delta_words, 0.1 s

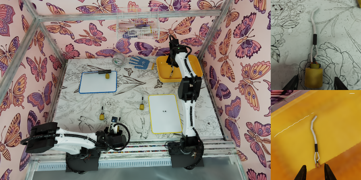R 278 857 729, 20 90 38, 89 -1 -45, 27. L -128 932 266, 15 74 65, 98 -1 -22, 56. Camera 974, -1 86 51, 100 1 0

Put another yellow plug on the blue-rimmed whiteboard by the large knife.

R right 0 open 1 L left 3 down 16 away 1 cw 1 tipleft 1 close 1
